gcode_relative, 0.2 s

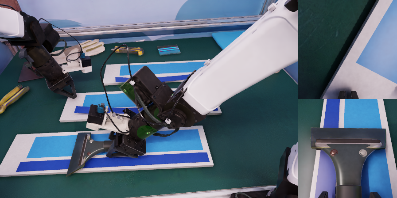R 162 54 40, 1 73 -68, 100 -2 -1, 48. L 378 205 25, 0 -29 -96, -87 -48 15, 7. Camera -98 -37 462, 70 -2 -71, -6 -100 -3

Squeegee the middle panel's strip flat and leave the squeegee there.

T1 G91 G1 X0.3 Y0.0 Z1.0 A0.2 B0.0 C0.0 S47.7
T2 G91 G1 X0.0 Y0.0 Z0.0 A0.0 B0.0 C0.0 S6.6
